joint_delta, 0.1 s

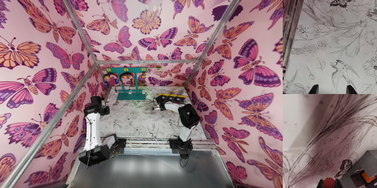R joints 27 107 63 -25 25 -82, 385 -185 28, 48 -21 -85, 86 29 41, 13. L joints 19 62 68 -73 1 4, 218 377 216, 40 11 -91, 26 -97 0, 33. Camera -107 35 872, 63 3 -78, 2 -100 -2

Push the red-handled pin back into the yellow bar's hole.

R539473436707583533487 L500500500500500500501
